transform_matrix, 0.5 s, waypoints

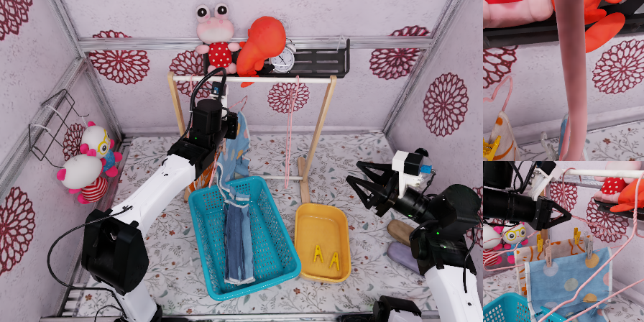R 249 -203 381, 63 77 6, 77 -63 0, 49. L 500 98 350, 94 -23 -26, -24 -97 -1, 5. Camera -130 61 886, 64 -1 -77, -2 -100 -1
right matrix: -0.038 0.774 0.632 0.249 -0.052 -0.633 0.772 -0.203 0.998 -0.003 0.065 0.381; gripper: 0.049
left matrix: 0.247 -0.241 0.938 0.500 -0.069 -0.970 -0.232 0.098 0.967 -0.007 -0.256 0.350; gripper: 0.005

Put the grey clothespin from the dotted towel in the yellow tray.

right matrix: 0.220 0.727 0.651 0.241 -0.137 -0.638 0.758 -0.185 0.966 -0.256 -0.041 0.387
left matrix: 0.353 -0.227 0.908 0.476 -0.066 -0.974 -0.218 0.108 0.933 0.017 -0.359 0.406; gripper: 0.000
